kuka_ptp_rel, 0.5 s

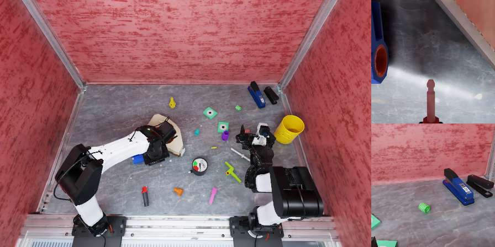R joints 0 90 11 74 5 4, 366 -324 144, 99 -11 -8, -11 -99 -4, 95. L joints -41 105 71 -54 -4 -62, 261 92 57, 8 2 -100, 35 -94 1, 11. Camera -83 -38 924, 52 1 -85, 1 -100 -1

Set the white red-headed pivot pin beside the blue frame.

L: PTP_REL {A1 -1.30, A2 2.15, A3 -2.38, A4 4.29, A5 0.28, A6 -1.39}
L: GRIP(0.0)
